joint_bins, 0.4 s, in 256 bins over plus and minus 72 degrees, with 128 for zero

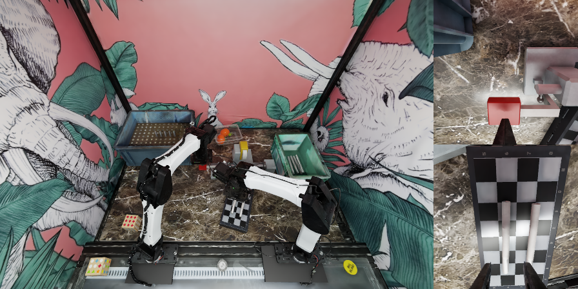R joints 55 102 79 -65 8 71, 212 -46 106, 12 -5 -99, -30 -95 1, 34. L joints -27 118 106 -71 -5 -29, 377 114 131, 14 1 -99, 2 -100 -1, 0. Camera -120 43 879, 64 0 -77, 0 -100 0

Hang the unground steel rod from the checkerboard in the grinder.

128 130 124 135 128 127 94 128 128 128 128 128 128 0
